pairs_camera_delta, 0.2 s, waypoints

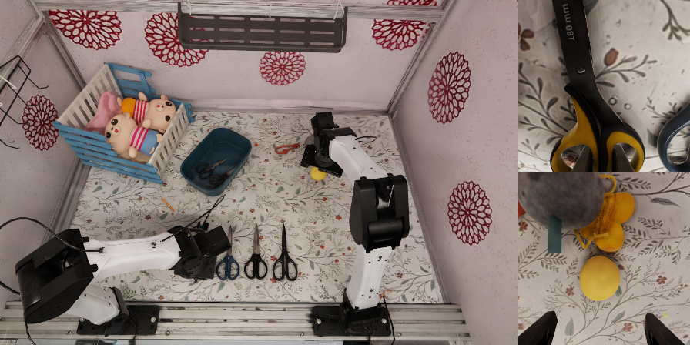R 202 -19 1002, 9 25 96, 94 30 -17, 79. L -166 278 886, -2 46 89, 99 10 -3, 14. Camera 918, 2 -53 -85

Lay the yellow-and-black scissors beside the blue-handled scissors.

R: position x=+0 y=+0 z=+0 rotation rx=+0.1 ry=+0.0 rz=-0.1 grip=+1 | L: position x=+1 y=-1 z=-1 rotation rx=-0.2 ry=+0.3 rz=-0.2 grip=+15
